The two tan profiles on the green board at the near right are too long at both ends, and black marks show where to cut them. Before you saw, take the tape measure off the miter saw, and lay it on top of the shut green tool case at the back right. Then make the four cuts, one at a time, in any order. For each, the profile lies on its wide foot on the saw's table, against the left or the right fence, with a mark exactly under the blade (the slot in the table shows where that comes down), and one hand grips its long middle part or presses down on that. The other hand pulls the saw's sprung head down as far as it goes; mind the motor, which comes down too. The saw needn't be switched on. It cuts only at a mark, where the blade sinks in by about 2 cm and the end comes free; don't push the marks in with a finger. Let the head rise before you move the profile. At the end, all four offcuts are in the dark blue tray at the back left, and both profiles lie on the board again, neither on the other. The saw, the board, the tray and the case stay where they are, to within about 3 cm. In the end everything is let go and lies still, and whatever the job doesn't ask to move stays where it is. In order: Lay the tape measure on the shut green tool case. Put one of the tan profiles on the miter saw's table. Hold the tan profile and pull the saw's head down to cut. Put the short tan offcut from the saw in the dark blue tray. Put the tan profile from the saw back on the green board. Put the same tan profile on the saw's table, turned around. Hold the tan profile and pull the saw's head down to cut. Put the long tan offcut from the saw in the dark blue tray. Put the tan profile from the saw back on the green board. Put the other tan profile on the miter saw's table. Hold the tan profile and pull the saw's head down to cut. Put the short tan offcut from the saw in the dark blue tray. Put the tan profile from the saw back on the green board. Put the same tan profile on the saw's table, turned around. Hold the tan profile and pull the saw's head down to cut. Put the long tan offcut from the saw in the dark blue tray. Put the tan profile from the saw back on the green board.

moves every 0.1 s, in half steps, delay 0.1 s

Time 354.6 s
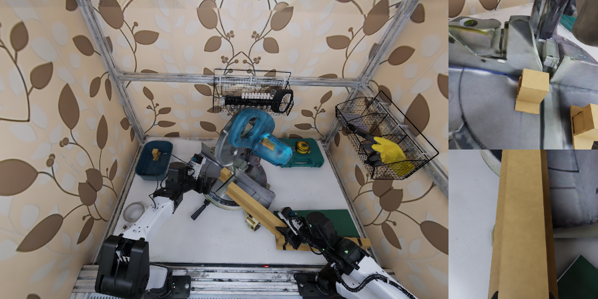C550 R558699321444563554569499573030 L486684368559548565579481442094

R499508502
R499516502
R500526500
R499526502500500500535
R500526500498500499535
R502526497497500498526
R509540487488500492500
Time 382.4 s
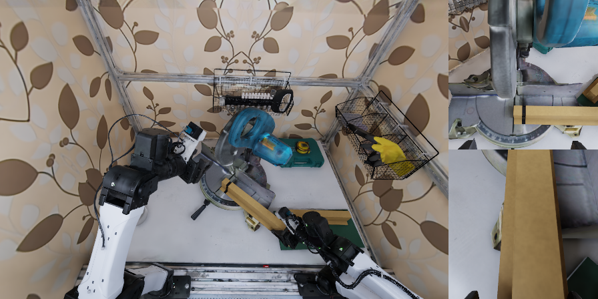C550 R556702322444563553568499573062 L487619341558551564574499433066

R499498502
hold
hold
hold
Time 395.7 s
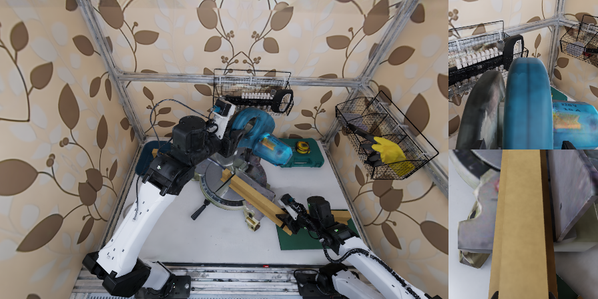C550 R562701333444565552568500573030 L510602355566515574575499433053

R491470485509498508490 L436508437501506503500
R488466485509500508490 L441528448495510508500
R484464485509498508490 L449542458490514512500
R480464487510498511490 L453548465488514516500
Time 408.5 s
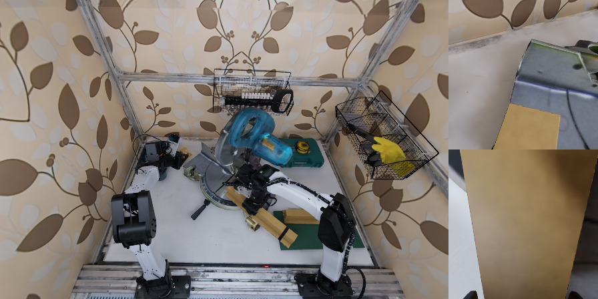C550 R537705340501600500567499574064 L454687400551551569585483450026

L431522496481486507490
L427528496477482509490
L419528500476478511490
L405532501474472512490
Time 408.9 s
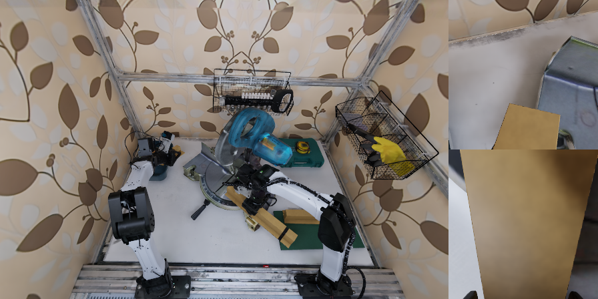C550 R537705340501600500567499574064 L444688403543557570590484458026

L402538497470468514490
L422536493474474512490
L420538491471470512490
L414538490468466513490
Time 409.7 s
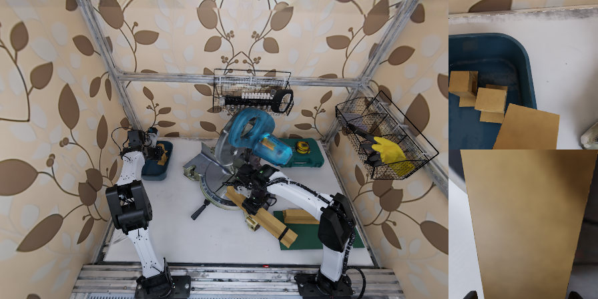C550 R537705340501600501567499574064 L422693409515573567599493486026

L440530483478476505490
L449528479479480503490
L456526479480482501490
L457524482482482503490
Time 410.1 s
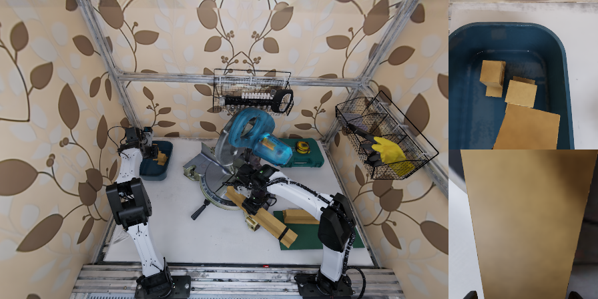C550 R537705340501600501567499574064 L415694410505577563600497496026

L458524480482484503490
L462524478483484501490
L465522480485486502490
L466522478486486500490
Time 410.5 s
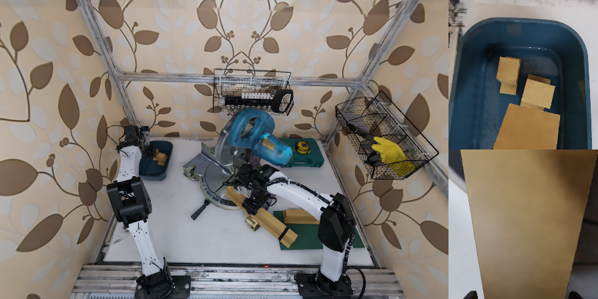C550 R537705340501600501567499574064 L411695411500580560600499501026

L467522481486488500490
L470520481487488499490
L474520478488490500490
L480518475489492498490
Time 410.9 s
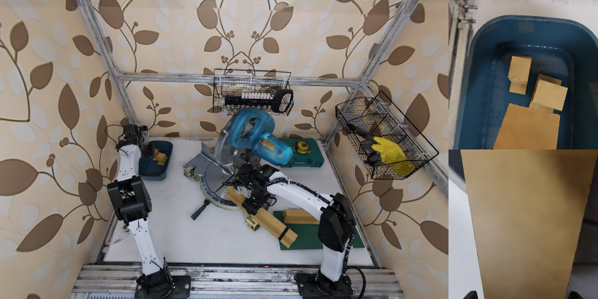C550 R537705340501600501567499574064 L409696411496581558600501505026

L484516478489494498490
L486516477491494496490
L485516479492496497490
L487516480492496497490
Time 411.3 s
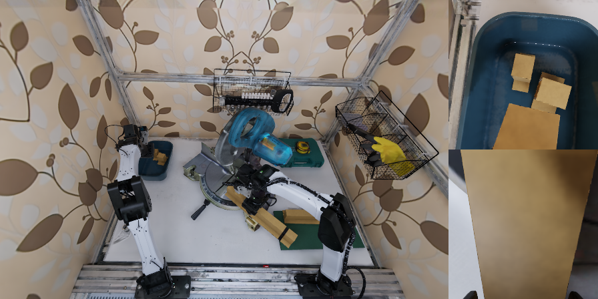C550 R537705340501600501567499574064 L408696411496582558600501506026

L489516481492496497490
L495514485492498497490
L502512489
L503508495
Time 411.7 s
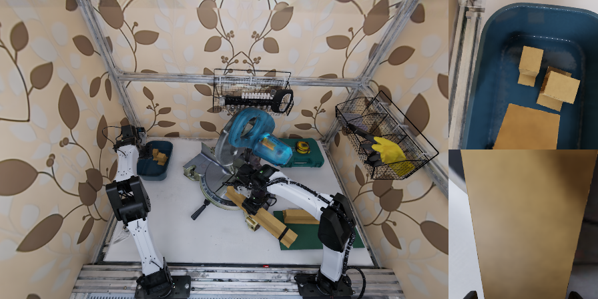C550 R537705340501600501567499574064 L406697409495583555600501508026

L502506497
L503506499
L502504501
hold
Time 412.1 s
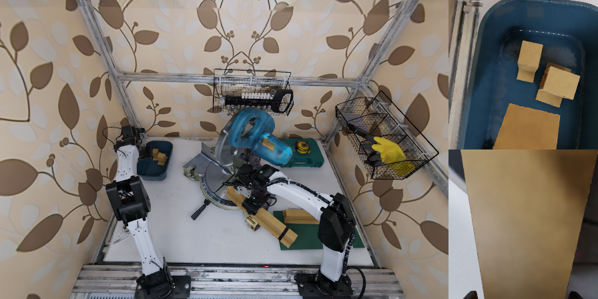C550 R537705340501600501567499574064 L407698408496584554600500508026

hold
hold
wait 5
R500500500500500500460
R500500500500502500460
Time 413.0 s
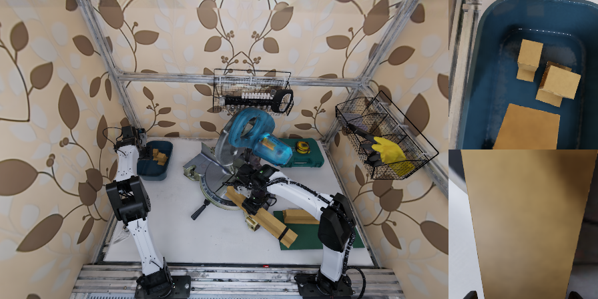C550 R537705340501600501567499574046 L407698408496584554600500508026

R500500500500500500465
R500500500500500500481
R500500500500500500482
R500500500500500500481
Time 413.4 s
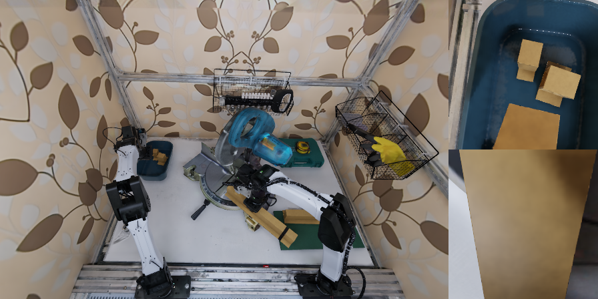C550 R537705340501600501567499574030 L407698408496584554600500508026

R503486499 L500512504
R505472496 L500528507
R529466481500494500490 L499550509
R554462464500488500490 L501570510
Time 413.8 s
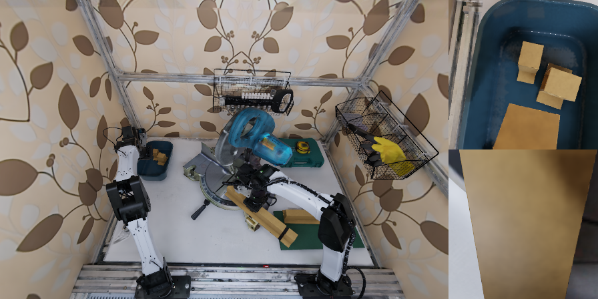C550 R537703340500600501567499574030 L406700409496584555600500508026

R568464453498484499490 L501570510
R580468446498480499490 L499560513
R583478451498478499490 L496550514
R592490450498476499490 L497544515506498502490
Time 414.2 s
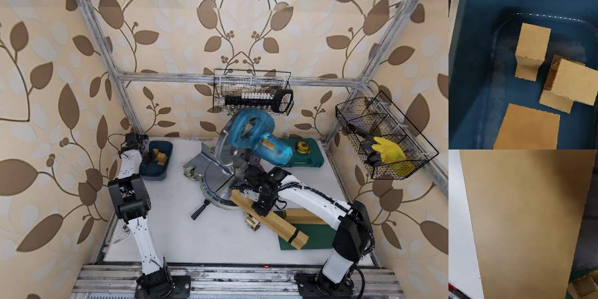C550 R546699332500600501561499579030 L406711409496585553600500508026

R568492465498480499490 L498534511
R567494469500478500490 L499530509
R571496472500474500490 L501528510
R588500464498472499490 L502530508
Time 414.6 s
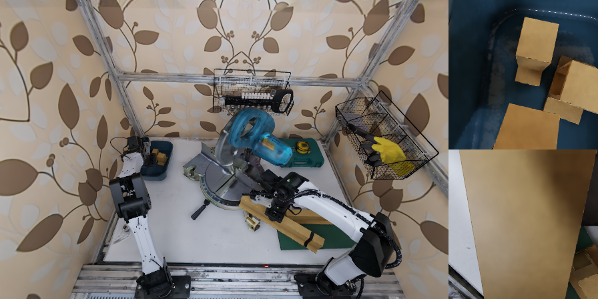C550 R557698327500600501553499585030 L406716411496584555600500508026

R568496472498476499490 L502528504
R568496475498474499490 L503524502
R576502475497472498490 L503518502
R595506471497468498490 L503516502
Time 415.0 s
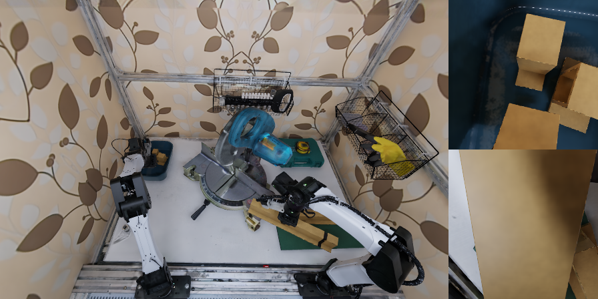C550 R568698324500600503544498590030 L405718411495583555600500508026

R571502474497474498490 L504516500
R569502473496470500490 L506516499498500499520
R576506475494466498490 L505514496498500499520
R592510471494464498490 L505512496498500499517
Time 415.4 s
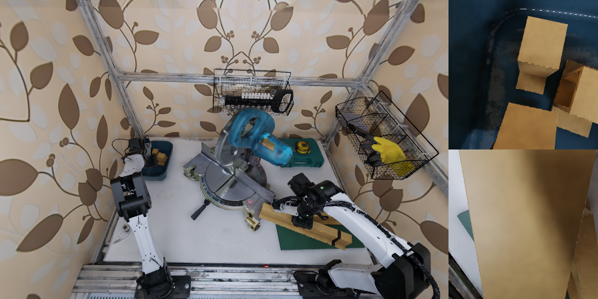C550 R580697323500600503535497594030 L405719412495583555600500508045

R569506473494470498490 L505510496
R564504470494466498490 L505510496
R569506470494464498490 L505510496
R587508468494464498490 L504506498
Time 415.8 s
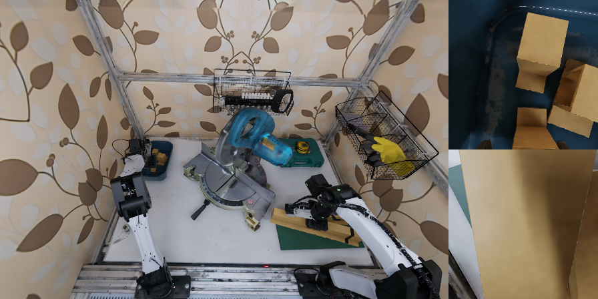C550 R592698321500600504524496597030 L405720412495583555600500508045

R565506468493468500490 L503504499
R560516470493464500490 L503500499
R563526469493462500490 L502500501
R567530469493464500490
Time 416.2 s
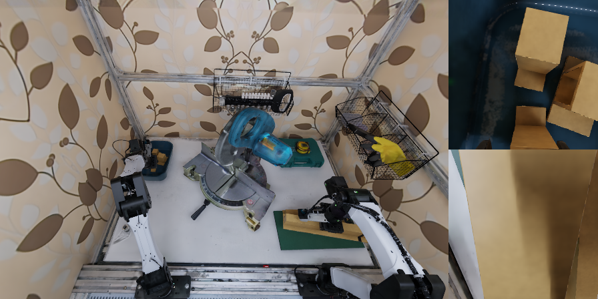C550 R602698319501600503515497599030 L406720411496583555600500508045

R546550480494470501490 L502480501
R520570491499474502490 L500462500
R506566494499482502490 L500460500
R504560500502488501490 L499430502
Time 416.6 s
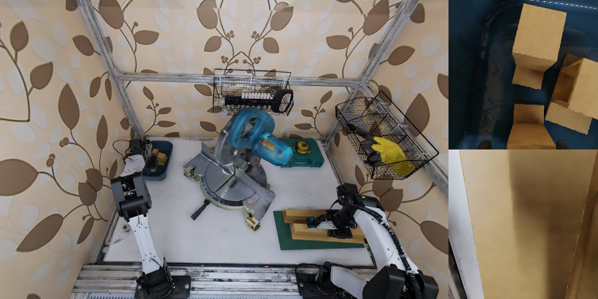C550 R609708315500600499504501600030 L406720411496584554600500508045

R505554508503494499490 L500406500
R504558505 L498392499
R503554499 L499384483
R503546499 L502382463
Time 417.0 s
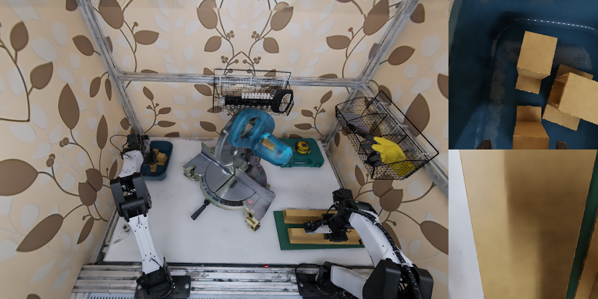C550 R609714315500600500502500600030 L406712412496584554600500508045

R503540499 L501384453
R503532499 L499372450
R502526497 L498368444508500503500
R503520495 L496376443508502503500
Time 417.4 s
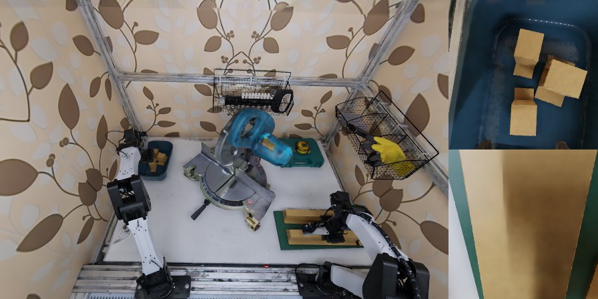C550 R609720316501600502502498600030 L408700406497585552600499508045

R501516491497498501540 L510390444508504503500
R502514489496498502540 L526410445508508503500
R500512488494498501534 L547424442507512500506
R500512486493500503507 L558424442510516499506
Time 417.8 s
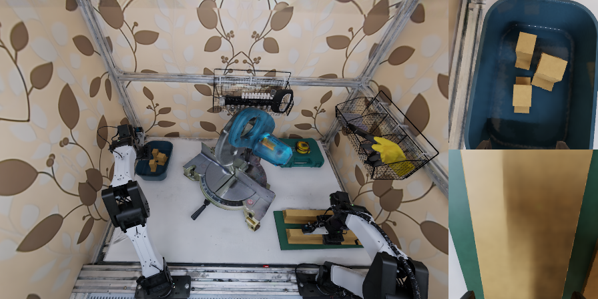C550 R610720318501600504501496600071 L409689399496584555600499508048

R499512483493500503500 L565414447514518500500
R497512482493500503500 L555420462513516501500
R496512483493500503500 L555420462515516503500
R498508489493500503500 L556424457513514501500
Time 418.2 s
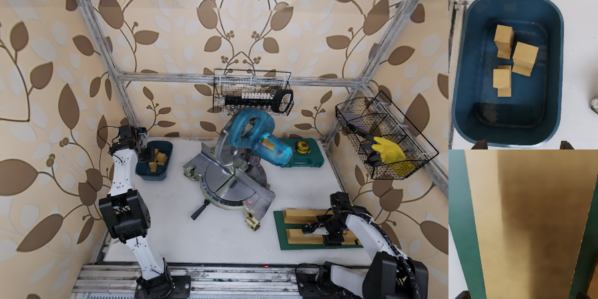C550 R610721316501600502501498600074 L418680394500581559600499501051

R499504494 L564426448513516501500
R499502494 L553428458513514501500
R498488496 L553424458514514500508
R497474498 L554428454513514499508
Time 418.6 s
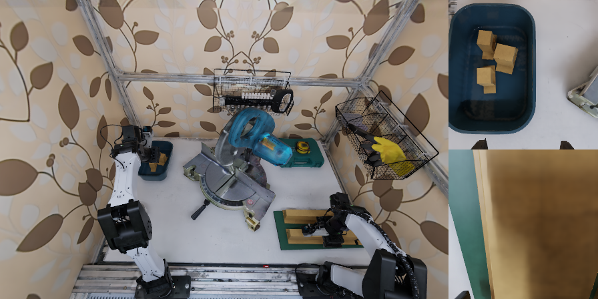C550 R610722316501600500501500600074 L426673388504578562600499495054

R497464498 L563430446512516500500
R500462504 L555436452510514499500
R500434504 L567422443514516500500
R497408501 L579414432515520498500
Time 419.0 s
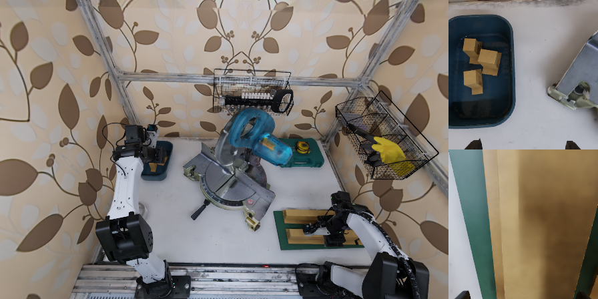C550 R610718315500600500501500600074 L435665383508575565599499489058

R497418501502528501500 L585414426515522498507
R495450492499556502500 L580412428517520496507
R493484481495580504500 L569424433512518496500
R494492487495572504500 L548450448507512497500
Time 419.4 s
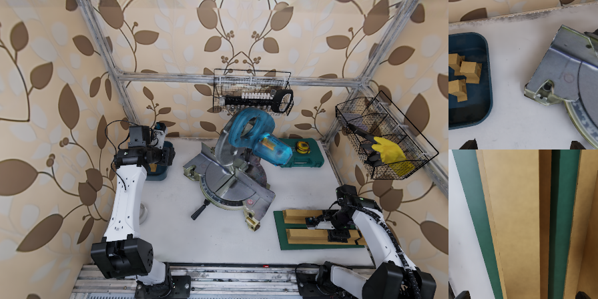C550 R610708316501600501518499598074 L448654374516570570597500478065

R496492495499578502500 L547452449507514497500
R497492498500586500500 L549440446510516495500
R497492501502596501500 L559426438513518494500
R497492501502580501500 L550426444515516495500
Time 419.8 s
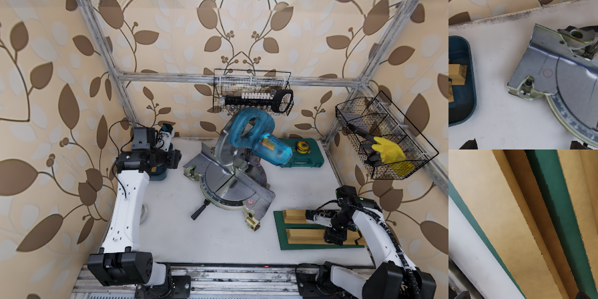C550 R610708315501600500548500588074 L454651370521570568596499472065

R498492503503582499500 L548422443516516494500
R498492503503588499500 L549424441516518494500
R498492503503596499500 L557422437516522494500
R498492503503580499500 L547430445515518495500
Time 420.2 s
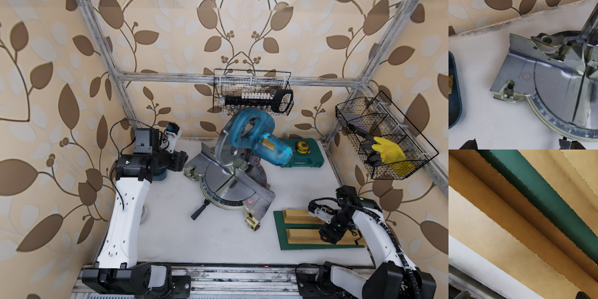C550 R610708314501600499581500558074 L464643363530566569592498461065

R498494503503582499500 L545428441516520494500
R498494503503588499500 L547430438514520493500
R498492506503596499500 L556424431515524491500
R498492506503580499500 L545432441514520493500
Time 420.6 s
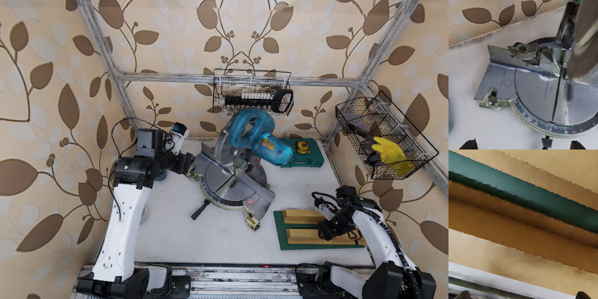C550 R610708314501600499597499523074 L472636356539562568588498452065

R498492506503582499500 L543430437514520493500
R498492506503588499500 L545432437514522493500
R498492506503596499500 L554426430515526491500
R500492507504580498500 L540436438514520493500
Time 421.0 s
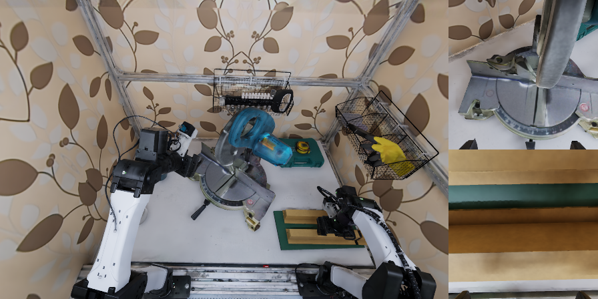C550 R610708313501600498599498484074 L481628350548557566581499442065

R499494509504600498500 L534438439513518491500
R499494509504622498500 L533440441513518491500
R499492509504644498500 L524450451512514493500
R499494509504656498500 L509462463508508495500
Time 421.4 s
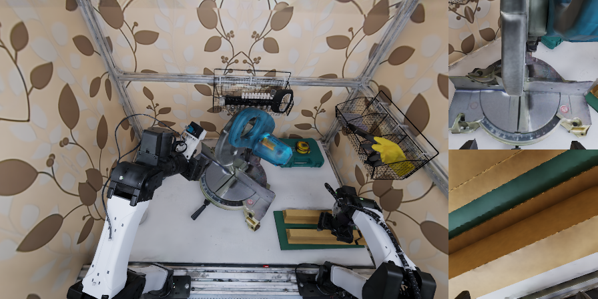C550 R609708313501600498578498438074 L488622344556553564575499434065

R499492509504662498500 L496476476505502496500
R502492508504666498500 L495476478507500497500
R502494508504622498500 L496478481507500497500
R502494508504578498500 L495478482507500497500
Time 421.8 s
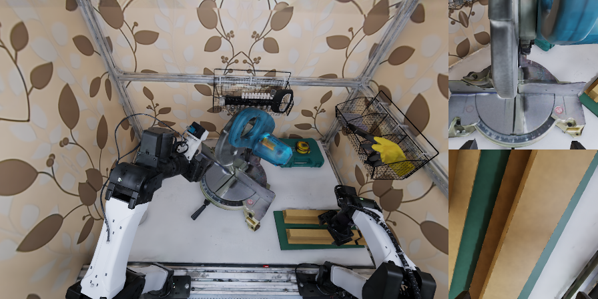C550 R608708313499600497518498402074 L488621343557553563575499434065

R502510508504542498500 L492480483507500497500
R503528507504524498500 L493482488
R505540508504514498500 L495490492
R505540510505510496500
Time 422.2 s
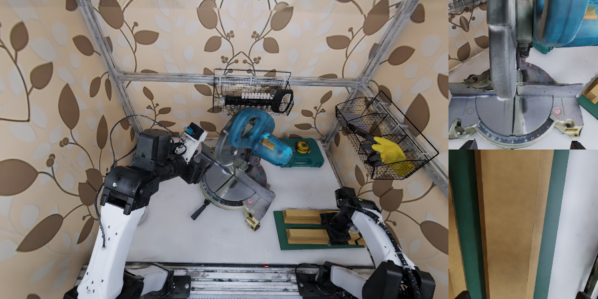C550 R607712312498600496503496400074 L487618340558550565575500434065

R507532519508508495500
R507526519508506495500 L501504503
R508522517508504495500 L501504503
R506520516505504496500 L502504504
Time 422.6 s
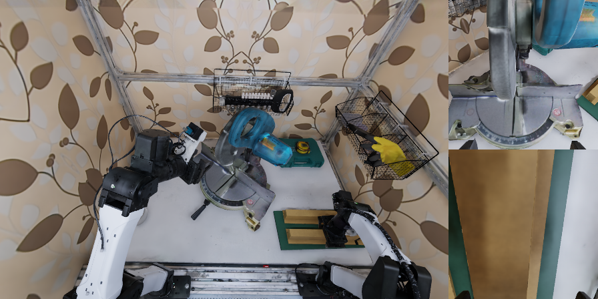C550 R607716312498600497501497400074 L488618340558550565575500433065

R506518513505504496500 L501504503
R506518513505504496500 L501504503
R507518512505504496500 L501504503
R507512512505504496500 L501504503
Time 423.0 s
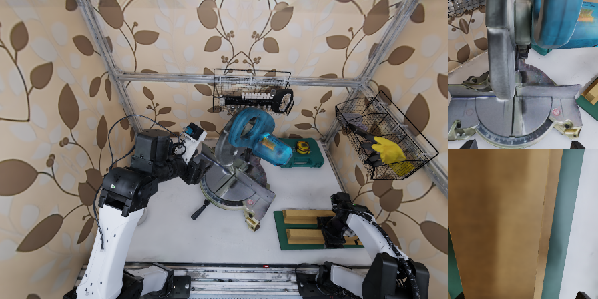C550 R608719313499600497501497400074 L488618340558550564574500433065

R507506512505504496500 L501504503
R507502512505504496500 L501504503
R505500510505504496500 L501502503
R505500508502504497500
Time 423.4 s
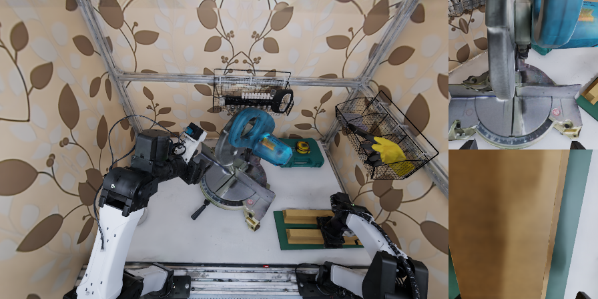C550 R608720313499600498501498400074 L488619340558550564574499433065

R504500505
R504500505
R503500502
hold
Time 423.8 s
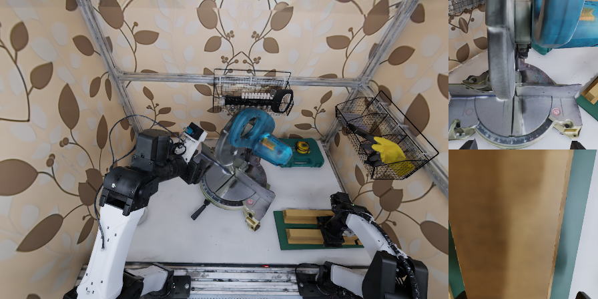C550 R608721314499600499499499400074 L488619341558550564574499433065

hold
hold
hold
hold
